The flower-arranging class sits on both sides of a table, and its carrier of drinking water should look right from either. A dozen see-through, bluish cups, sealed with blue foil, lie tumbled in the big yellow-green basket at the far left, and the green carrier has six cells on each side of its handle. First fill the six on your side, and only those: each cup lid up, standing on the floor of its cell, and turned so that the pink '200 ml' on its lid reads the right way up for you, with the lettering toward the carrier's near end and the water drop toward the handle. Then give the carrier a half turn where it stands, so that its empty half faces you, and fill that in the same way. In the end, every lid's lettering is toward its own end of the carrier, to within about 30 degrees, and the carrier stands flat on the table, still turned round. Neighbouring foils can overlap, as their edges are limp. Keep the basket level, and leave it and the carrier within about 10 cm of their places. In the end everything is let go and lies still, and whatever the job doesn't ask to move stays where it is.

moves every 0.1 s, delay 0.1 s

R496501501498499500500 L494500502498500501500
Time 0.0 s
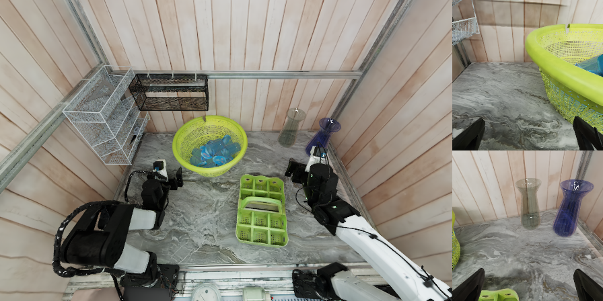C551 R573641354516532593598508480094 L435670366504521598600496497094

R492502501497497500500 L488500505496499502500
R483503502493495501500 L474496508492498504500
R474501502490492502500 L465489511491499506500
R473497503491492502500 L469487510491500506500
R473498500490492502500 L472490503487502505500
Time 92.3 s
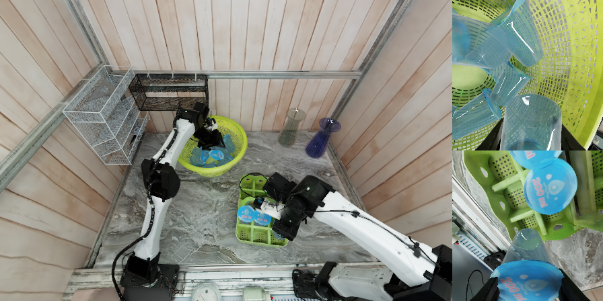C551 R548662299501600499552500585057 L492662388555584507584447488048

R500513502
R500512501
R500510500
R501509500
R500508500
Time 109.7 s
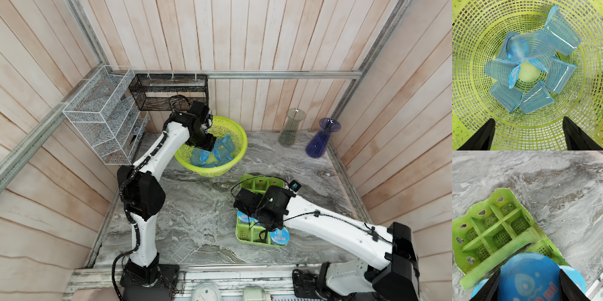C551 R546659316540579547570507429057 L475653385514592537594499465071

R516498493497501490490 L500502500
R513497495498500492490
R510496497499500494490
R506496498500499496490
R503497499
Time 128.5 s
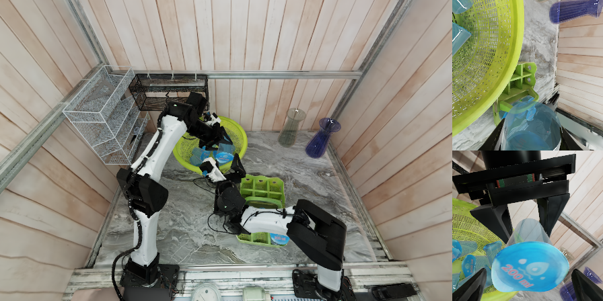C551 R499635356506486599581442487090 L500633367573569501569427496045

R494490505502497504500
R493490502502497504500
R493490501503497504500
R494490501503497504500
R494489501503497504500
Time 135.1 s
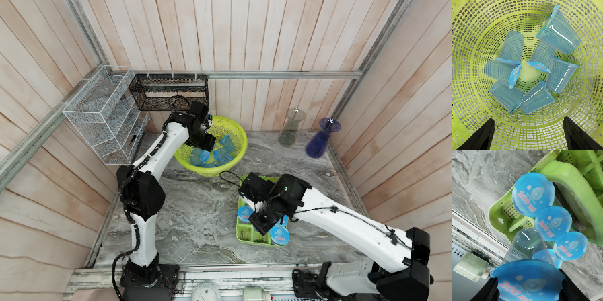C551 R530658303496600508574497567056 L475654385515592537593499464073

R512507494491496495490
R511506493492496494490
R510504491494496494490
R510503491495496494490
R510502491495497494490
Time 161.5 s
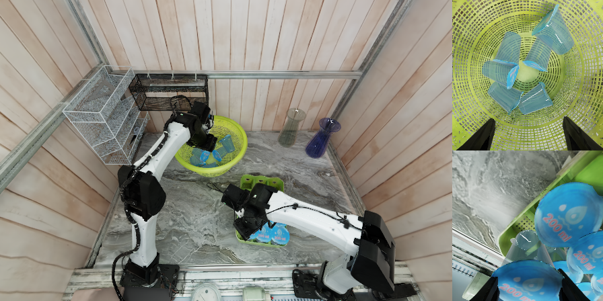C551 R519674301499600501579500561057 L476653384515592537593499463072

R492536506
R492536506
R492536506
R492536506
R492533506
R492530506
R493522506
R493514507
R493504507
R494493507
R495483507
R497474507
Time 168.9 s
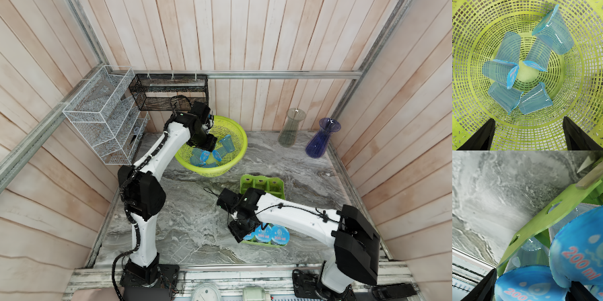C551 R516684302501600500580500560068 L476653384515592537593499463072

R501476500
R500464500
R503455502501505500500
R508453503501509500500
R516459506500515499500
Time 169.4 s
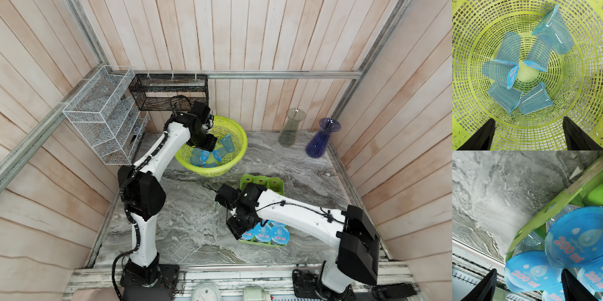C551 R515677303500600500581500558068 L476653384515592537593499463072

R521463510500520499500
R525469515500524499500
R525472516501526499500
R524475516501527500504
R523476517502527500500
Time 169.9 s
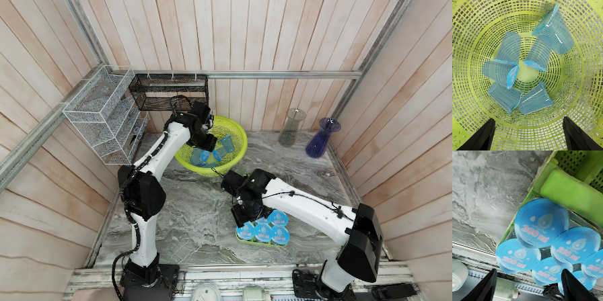C551 R520669308501600499593499537068 L476653384515592537593499463072

R522478518502527501500
R522479518502527501500
R522480519502527501500
R522481519502527500500
R520483518501526500500
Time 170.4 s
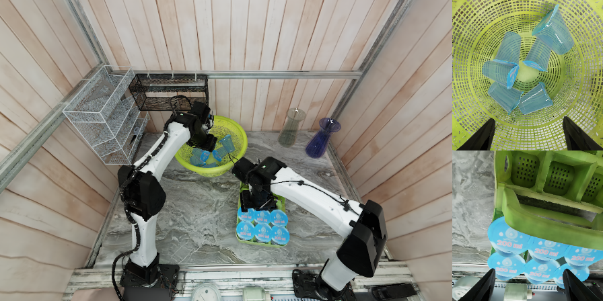C551 R527666317501600499600499504071 L476653384515592537593499463072

R519486516501524500500
R516489513500520499500
R514492510500516499505
R512493509500513499505
R511492507500511499500
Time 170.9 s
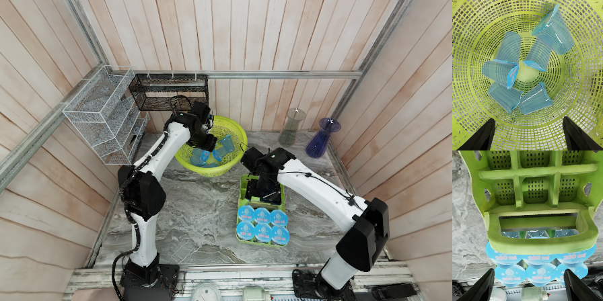C551 R532664323500600500598499478074 L476653384515592537593499463072

R510492508500511499500
R509492506500509499500
R509492506500508499500
R510492506500508499500
R508492504500527499500
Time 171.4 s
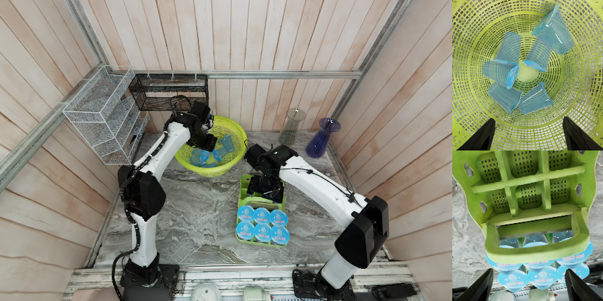C551 R534663326501600500595499467075 L476653384515592537593499463072

R507493502500545499500
R505493500500560499500
R505493500500568499500
R505493500500572499500
R505493500500574499500
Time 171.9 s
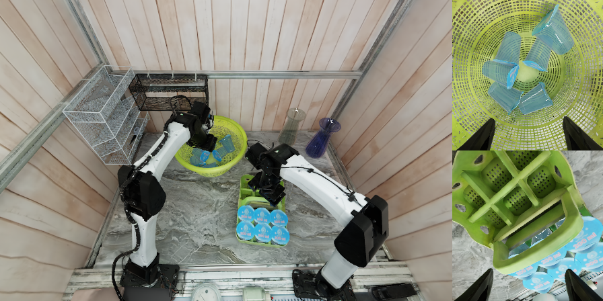C551 R534663326501600499563499422075 L476653384515592537593499463072

R505493500500554499500
R505493500500534499500
R505493500500518499500
R505493500500510499500
R505493500500506499500
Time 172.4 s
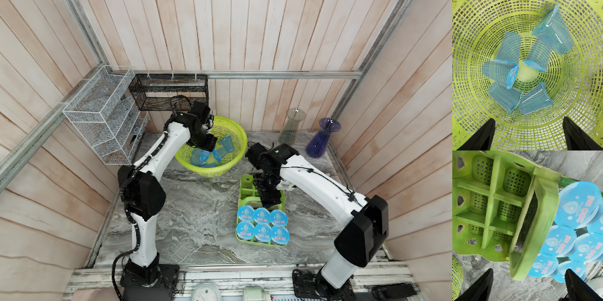C551 R534663327501600499516499401075 L476653384515592537593499463072

R505493499
R504496499
R504498498
R503499499
hold
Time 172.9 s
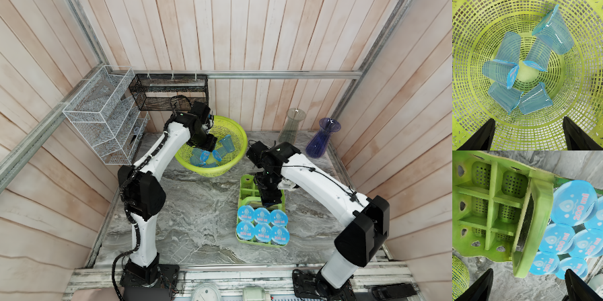C551 R535662327501600498511498401075 L476653384515592537593499463072

hold
hold
hold
hold
R499501501
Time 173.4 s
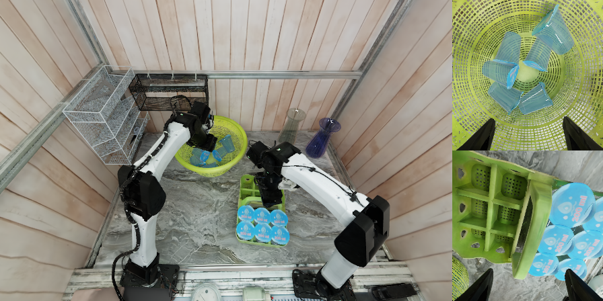C551 R535662326502600498511498401075 L476653384515592537593499463072

R500502501
R500506501
R501511501
R501518501
R502523501500501501500
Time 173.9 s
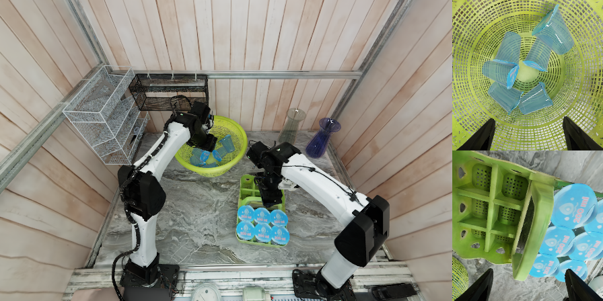C551 R535663327502600498512498401075 L476653384515592537593499463072

R500526502
R499527503
R497526503
R496523503503500502500
R496517503503500502500
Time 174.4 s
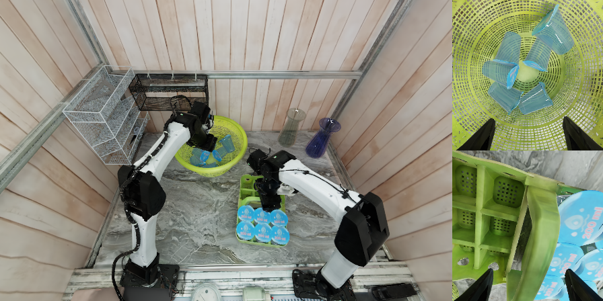C551 R537673326503600496511496401075 L476653384515592537593499463072

R497513503502500502500
R497509502
R498506501
R499506499501500501469
R500505498500500501469
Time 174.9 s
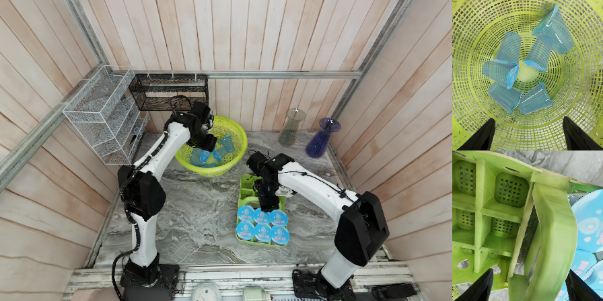C551 R536676327502600498511498401069 L476653384515592537593499463072

R500505498500500500483
R500504498
R499503498
R499502498
R499499500501500501484
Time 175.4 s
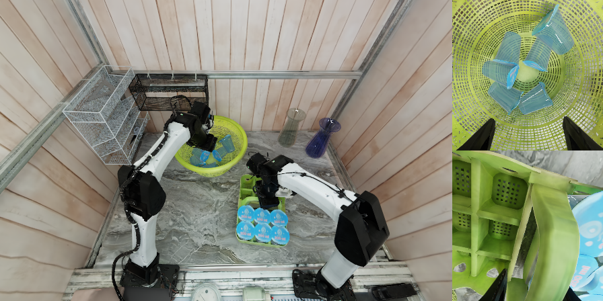C551 R536677327502600498511498401045 L476653384515592537593499463072

R500499500500500501484
R500498500500500501491
R499498499
R499498500
R499498500
R499498500500500500471
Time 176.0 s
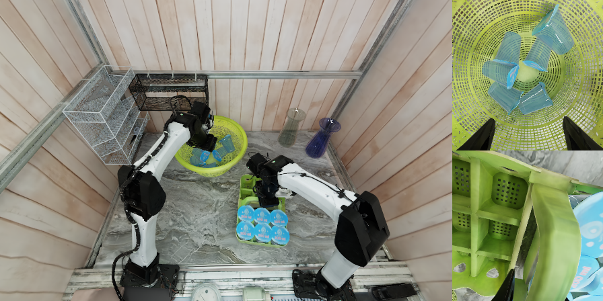C551 R536678327502600498511498401029 L476653384515592537593499463072

R499499500500500500471
R501500500500497499481
R502500499500498499485
R502500499500498499485
R502500499500498499485
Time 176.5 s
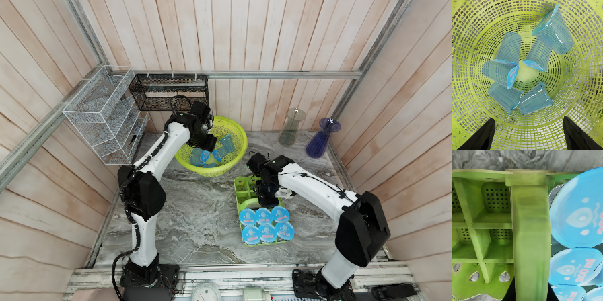C551 R536677327500600499509499400016 L476653384515592537593499463072

R502499499
R502498498
R502495497
R501492495
R501488493500498499490
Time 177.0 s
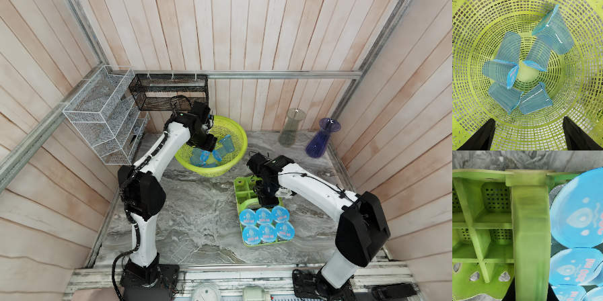C551 R536677327501600499510499401016 L476653384515592537593499463072

R501484492
R501481490
R500479489499499499490
R501478488
R501478488
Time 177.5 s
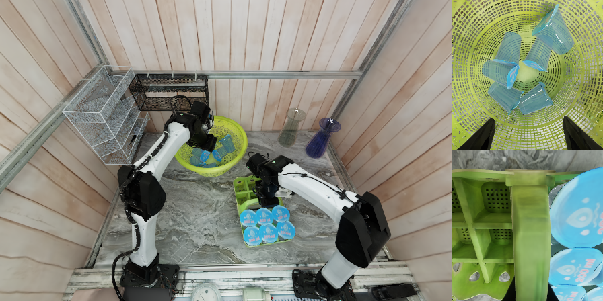C551 R536677327502600499514499401016 L476653384515592537593499463072

R499479490
R496480491499502503490
R495480491500502503490
R495480492500502504490
R495480492499503504490
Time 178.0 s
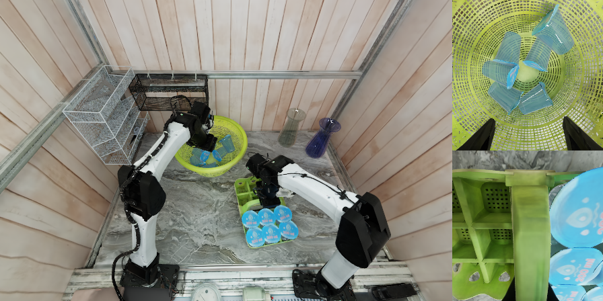C551 R537676326505600499516498401016 L476653384515592537593499463072

R496483492499503504490
R497489494499503503490
R497497494498503502490
R497501496498502501490
R498502499
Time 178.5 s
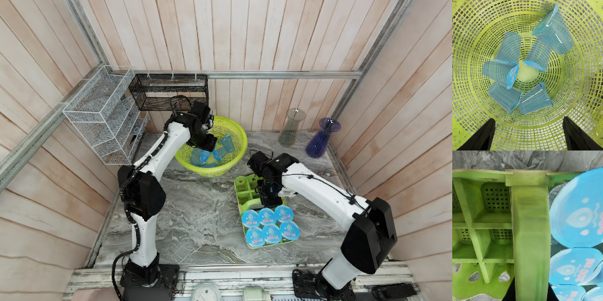C551 R537671324503600500514499401016 L476653384515592537593499463072

R498502502
R499502503
R499502503
R499502503
R499502503500498500490
R499503503500497500490
R500503504500493500490
R500504504500490500490
R501504505500485500490
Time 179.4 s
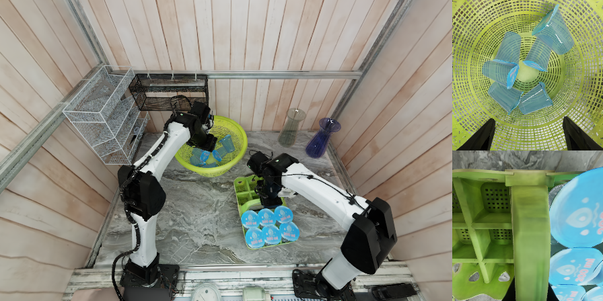C551 R536671324502600499515499401016 L476653384515592537593499463072

R502505506500481500490
R502505507500477499490
R503506508499474499490
R504506508499472499490
R504506509500471498490
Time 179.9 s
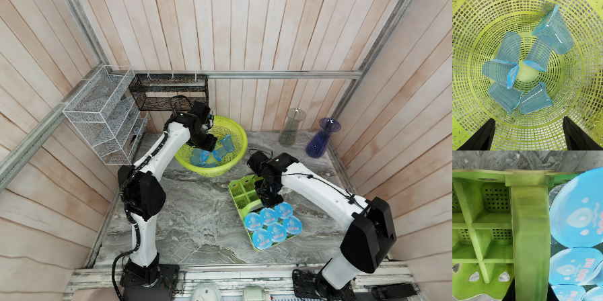C551 R536671325501600500537499407016 L476653384515592537593499463072

R504505508500470498490
R503504508500470498490
R504504507500470498490
R505504506500470497490
R506505506500470497490
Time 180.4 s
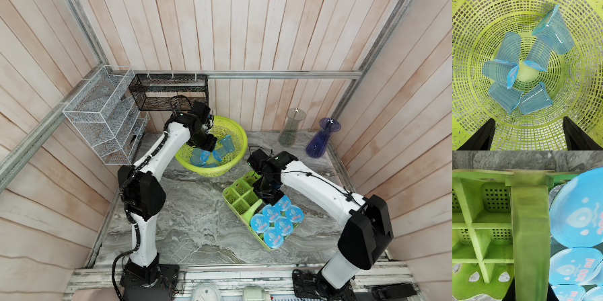C551 R535671326499600499566500425016 L476653384515592537593499463072

R506505506500470497490
R507505505500471497490
R507504505501471496490
R507504505501471496490
R508504505501470496490
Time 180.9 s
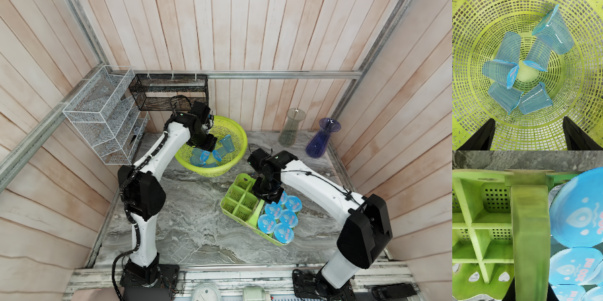C551 R535671326497600499587502451016 L476653384515592537593499463072

R508504505501470496490
R508504505502470495490
R509504506502470495490
R509504506502470495490
R509504506502470495490
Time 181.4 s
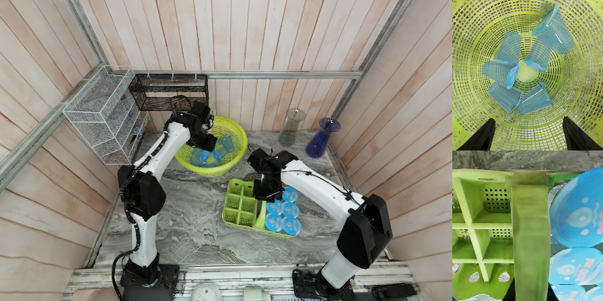C551 R535671326496600498599503484016 L476653384515592537593499463072

R509504507503471495490
R509504508503471495490
R509504509503471495490
R508504509503470495490
R508504510504470495490
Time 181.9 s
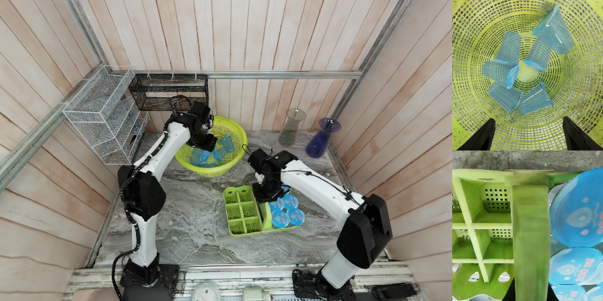C551 R535671325496600497598504518016 L476653384515592537593499463072

R508504511505470496490
R508503513505470496490
R508503513505470496490
R508503513505471496490
R507502514506471496490
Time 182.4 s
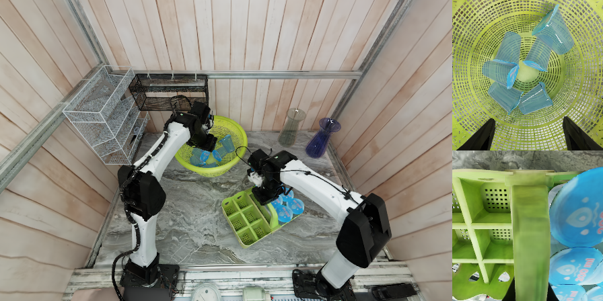C551 R536672325496600495587506550016 L476653384515592537593499463072

R506502515506471496490
R506502516507470497490
R505502517507470497490
R505502517507470497490
R505502518507470497490
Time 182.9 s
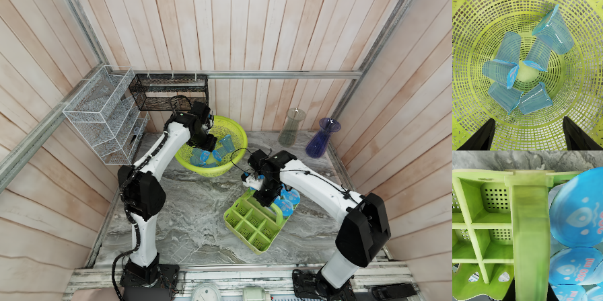C551 R536672324497600493565507576016 L476653384515592537593499463072

R505502518508470498490
R504501519508470498490
R503501520509472498490
R503501520509474498490
R503501520509477498490
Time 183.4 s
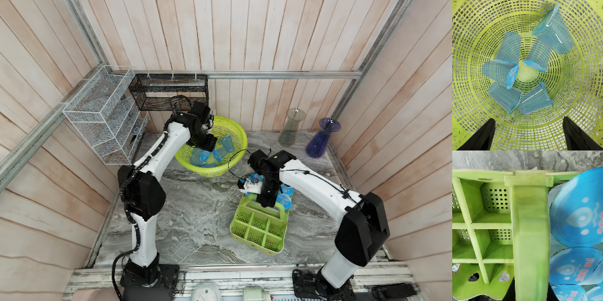C551 R537672324498600492537509593016 L476653384515592537593499463072

R503501521509480498490
R502501521509485498490
R502501521509488498490
R502500522509492498490
R502500522510495498490
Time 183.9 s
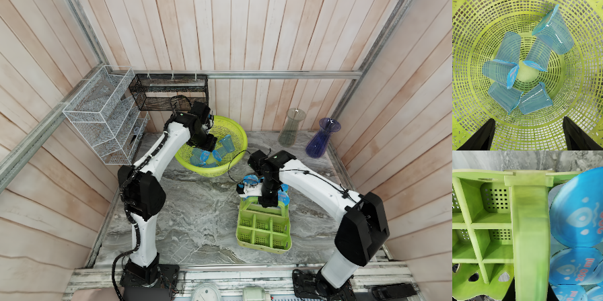C551 R537672324498600491518510598016 L476653384515592537593499463072

R501500522510497498490
R501500522510498498490
R502500522510498498490
R501500521509499499490
R500500519508499499490
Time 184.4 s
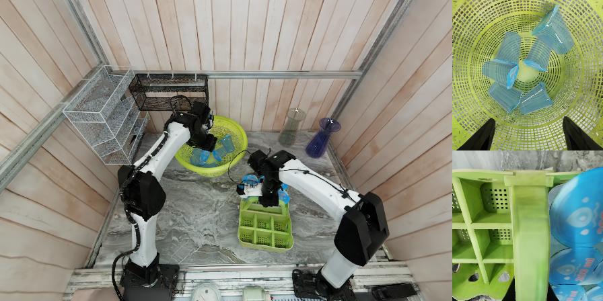C551 R537672325500600492515508599016 L476653384515592537593499463072

R499500514506500500490
R499500509504500500490
R499500504
hold
hold
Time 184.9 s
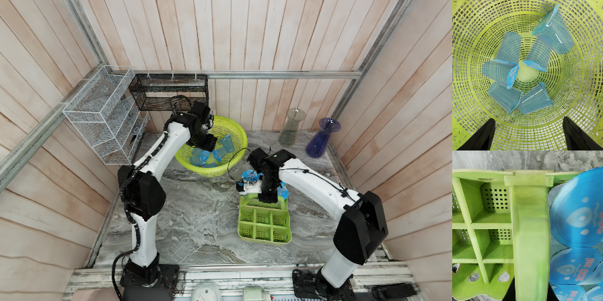C551 R537672329500600498514502599016 L476653384515592537593499463072

hold
R500501499 L502501499500499498500
R500502499 L504503497499498496500
R499505498 L511508498499495490500
R499507497 L518509500499493483500
R499511495 L527512506500491477500
R500515493 L533513513500490474500
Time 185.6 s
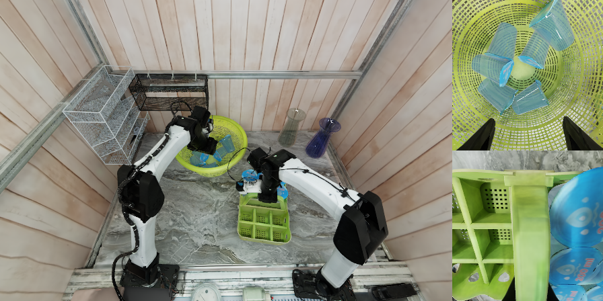C551 R537673329499600499514501599016 L478659382519592534594492467072

R501518491 L536515522500490471500
R501517490 L536516529499489470500
R500514491 L534520536498490470500
R499513491 L531527540497490471500
R499512491 L523526531496494478500
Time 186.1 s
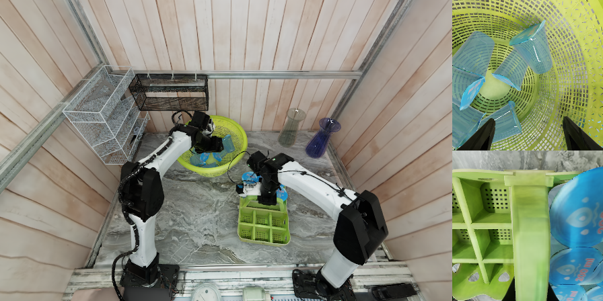C551 R537676329500600499514501599016 L488664390542582538591463480072

R499512491 L519520531497495479505
R500511491 L516512533499496480505
R500512491 L515508535500496481500
R500512491 L512505527501498486500
R500512491 L512501524502499488500
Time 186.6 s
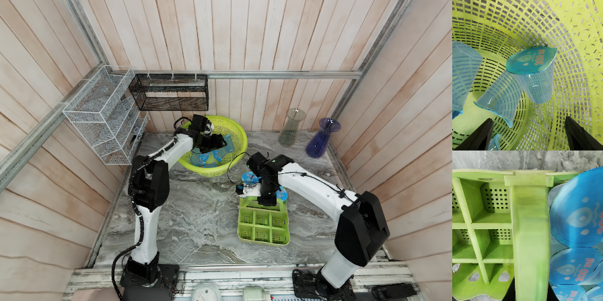C551 R537677329500600501514499599016 L491672400556573539582444489076

R500511491 L512499522502499489500
R500511491 L511500523502499490500
R500510491497500501490 L508504521502499491500
R500510491496500501490 L506506516501500493500
R500509492496500500490 L507507514501501494500
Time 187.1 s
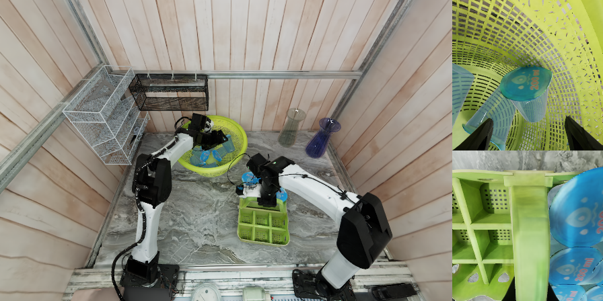C551 R537677328500600503514497599016 L493671406561567542576436490076

R500509492495500500490 L509507513501501495500
R500510491495500500490 L510508513501501496500
R500509492495500499490 L509508510501501497500
R501509492495500499490 L509508508
R501509492495500499490 L509508507
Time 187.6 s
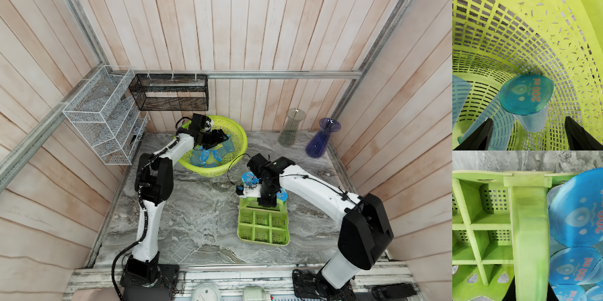C551 R537677328499600503514497599016 L494672409563565543575434490076

R501509492495500499490 L509507507
R501509492495500499490 L508507506
R501509492495500499490 L507507505
R501509492495500499490 L507507505
R501509492495500499490 L507507504
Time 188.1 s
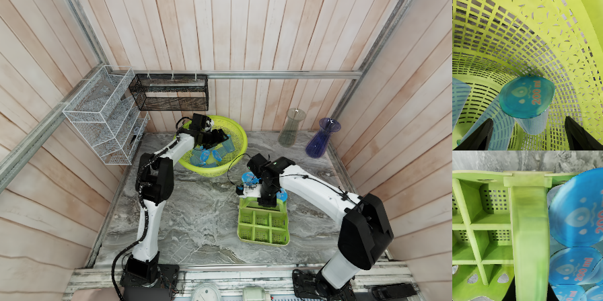C551 R537677329499600503514497599016 L494673410563564543574434489076

R501509492495500499490 L506506503
R501509492495500499490 L504503502
R501509492495500499490 L502499502
R501509492495500499490 L502497501
R501509492495500499490
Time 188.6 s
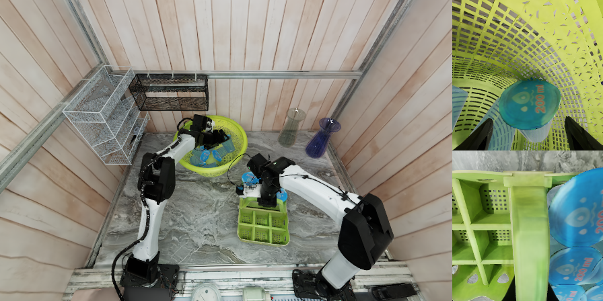C551 R537677329499600503514497599016 L495674411564563543573433489076

R501509492495500499490
R501509492495500499490
R501509492495500499490
R501509492495500499540 L502502500
R501509492495500499540 L503503501
R501506492495500499538 L508507504
R502501491494500498509 L513512506
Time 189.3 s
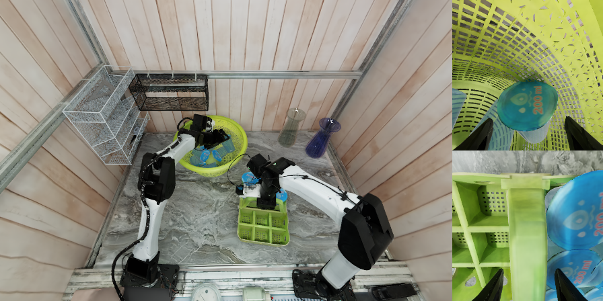C551 R537678329499600504514496599056 L496674412565563543573433488076

R502492492494500498500 L516516507
R501483493495500499500 L516518507
R500475493495500499500 L511513507
R501472492495500499500 L506508506
R503475490494500498500 L502504505
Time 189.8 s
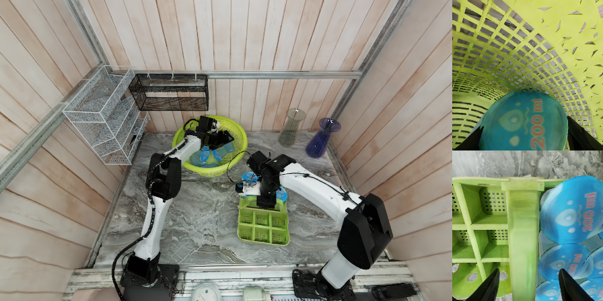C551 R536674330498600505514495599062 L502679414566562542572432488076

R504483488494500498500 L500503504
R504486487494500498500 L499504504
R504487488494500498500 L499505503
R503485490495500499500 L499505502
R502485491495500499500 L498505502
